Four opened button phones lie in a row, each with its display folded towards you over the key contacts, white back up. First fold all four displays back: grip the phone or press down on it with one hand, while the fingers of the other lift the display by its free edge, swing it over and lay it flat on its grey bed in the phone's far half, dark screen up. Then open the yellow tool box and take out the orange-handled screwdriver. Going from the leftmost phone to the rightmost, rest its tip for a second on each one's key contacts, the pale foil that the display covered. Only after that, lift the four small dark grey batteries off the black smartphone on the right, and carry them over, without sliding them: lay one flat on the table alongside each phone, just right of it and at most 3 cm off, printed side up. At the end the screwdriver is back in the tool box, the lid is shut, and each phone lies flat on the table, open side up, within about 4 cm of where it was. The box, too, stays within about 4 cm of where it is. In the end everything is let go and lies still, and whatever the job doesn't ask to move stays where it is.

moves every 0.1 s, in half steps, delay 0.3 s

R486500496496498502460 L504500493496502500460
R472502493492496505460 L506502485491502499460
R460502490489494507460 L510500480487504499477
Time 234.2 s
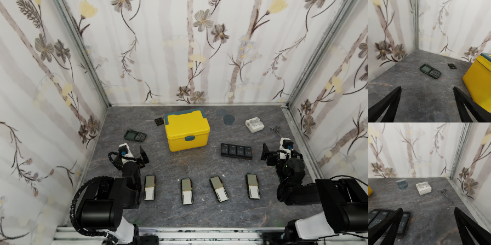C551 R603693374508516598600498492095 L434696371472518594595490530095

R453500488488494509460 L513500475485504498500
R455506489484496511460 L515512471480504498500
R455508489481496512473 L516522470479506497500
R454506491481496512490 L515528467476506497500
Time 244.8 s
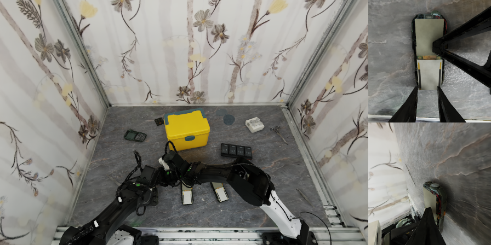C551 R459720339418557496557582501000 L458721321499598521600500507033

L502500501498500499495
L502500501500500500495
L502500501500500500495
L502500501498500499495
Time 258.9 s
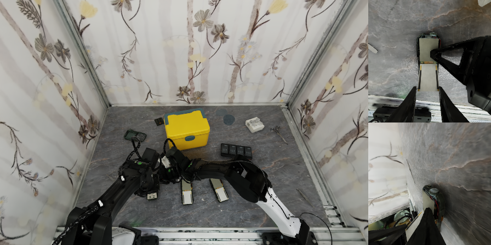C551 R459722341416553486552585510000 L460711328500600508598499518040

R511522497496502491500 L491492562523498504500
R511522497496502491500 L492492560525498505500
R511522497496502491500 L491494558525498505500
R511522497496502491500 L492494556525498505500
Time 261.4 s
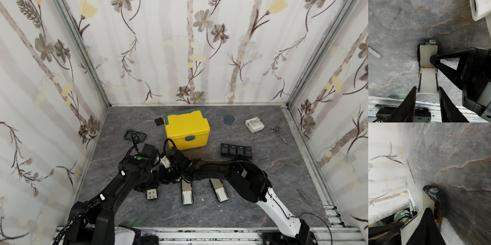C551 R459722341416553486552585510000 L459710331500600508598499518040

R511522497496502491500 L495496544520498505500
R511522497496502491500 L494496541519498504500
R511522497496502491500 L494496541519498504500
R511522497496502491500 L494496541519498504500
R511522497496502491500 L494496541519498504500
R511522497496502491500 L495498539519500504500
R511522497496502491500 L495498539519500504500
R509522496496502491500 L495498539519500504500
R511522497496502491500 L495498539519498504500
R511522497496502491500 L496498537519498504500
R510522499496502491500 L496498537517498503500
R511522497496502491500 L495498536517498503500
R511522497496502491500 L495498536516498505500
R511522497496502491500 L496498535516498505500
R511522497496502491500 L496498535516498505500
R511522497496502491500 L496498535516498505500
R511522497496502491500 L497498533516500505500
R511522497496502491500 L497498533514500504500
R511522497496502491490 L496498530514500504514
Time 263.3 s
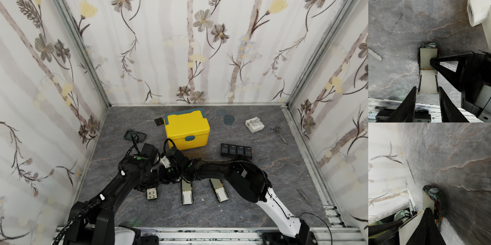C551 R459722341416553486552585510000 L459710333499599510598499518040

R513522498496502491500 L497498528514500504510
R513522498496502491500 L498478520510498503505
R511522497496502491500 L495458504
R504500498496502491500 L491450492
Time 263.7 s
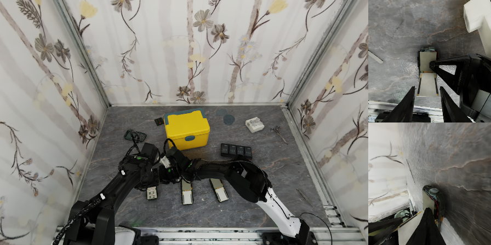C551 R459722341416553486552585510000 L459710335499599514598499518048

R497478498496502491500 L486448485
R497476501496502491500 L484464476
R498478503 L479476464494500499500
R495478504 L478484459495502497500
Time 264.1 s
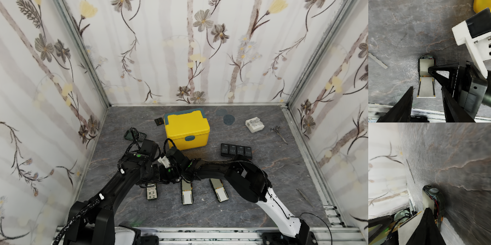C551 R459722341417554486553584510000 L459706339498598519598498518051

R495478504 L485490451497502493500
R495478504 L497498442496504491500
R493478503 L507506441492504490500
R495478504 L510508448492504490460
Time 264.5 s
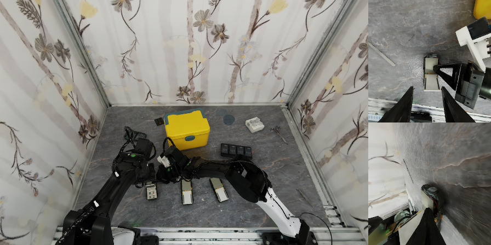C551 R460722341419557485557582507000 L455702338497598521598498520051

R494478506 L511510455492502490460
R492478505 L512512456493502491478
R492478505504500505500 L511510462493502491500
R492480505503500507500 L515510467494500490500
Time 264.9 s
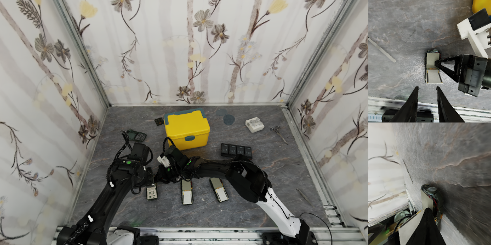C551 R460722341420558485557582507000 L455702333500597522598496518022

R492480505503500507500 L517510471496500488500
R493480503503500507500 L517510475496500491500
R493480503503500507500 L514506480496500491500
R493480503503500507500 L512502484497500493500
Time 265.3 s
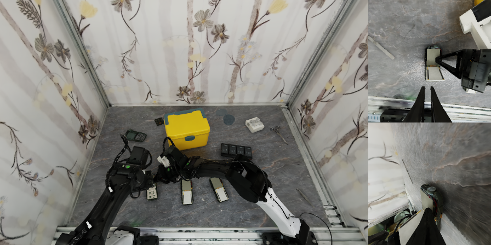C551 R460722341420558485558581507000 L455703330502598522598494518011

R493482503504500505500 L512502484497500493500
R496484502 L510502483497498493500
R496484502 L510502483497498493500
R496484502 L509502485496500495500
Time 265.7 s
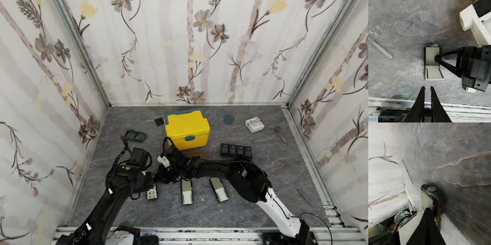C551 R460722341420558485558581507000 L456703330503598522598493518011

R496484502 L505502487
R496484502 L502502489
R495486501 L501502491
R495486501 L499502495
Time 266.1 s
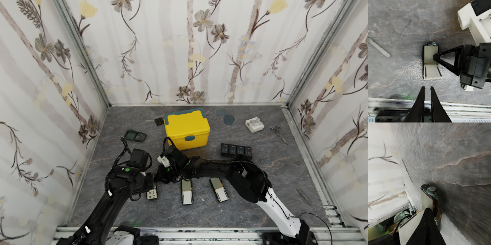C551 R460722341420559486558581507000 L457703329505597522598491518011

R495486501
R495486501
R495486501
R495486501
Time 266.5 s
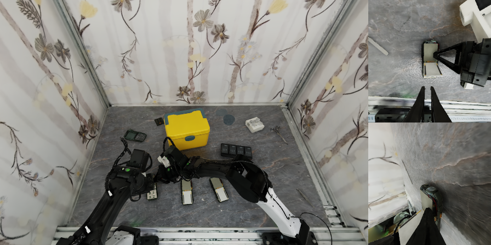C551 R460722341420559486559581507000 L457704328506598520598490518011

R495486501
R495486501
R495488501
R495488501
R495488501
R495488501
R495490501
R496494502
R497496501
R497496501
hold
